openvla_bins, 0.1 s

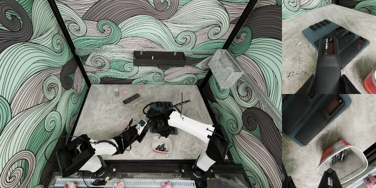R 138 258 789, 9 62 78, 73 49 -48, 9. L 20 243 844, 60 -21 77, 73 55 -42, 44. Camera 901, 2 -64 -77

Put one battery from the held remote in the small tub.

128 137 125 131 130 127 8 127 128 128 128 128 127 0
